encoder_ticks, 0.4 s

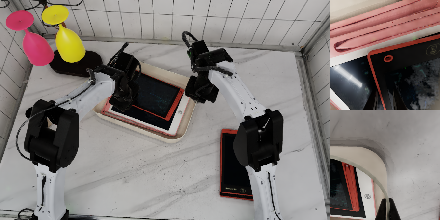R joints 23 139 129 -77 -2 42, 441 -107 72, 2 6 -100, -31 -95 -7, 3. L joints -20 127 97 -47 1 -80, 441 137 31, 19 -11 -98, 83 -51 22, 19. Camera 14 -3 877, 43 1 -90, 5 -100 1
2308,3634,3515,1176,2021,2523,3,1822,3494,3150,1508,2062,1136,19

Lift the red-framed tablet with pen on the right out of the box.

2316,3638,3522,1155,2005,2493,0,1819,3559,3251,1513,2057,1136,59
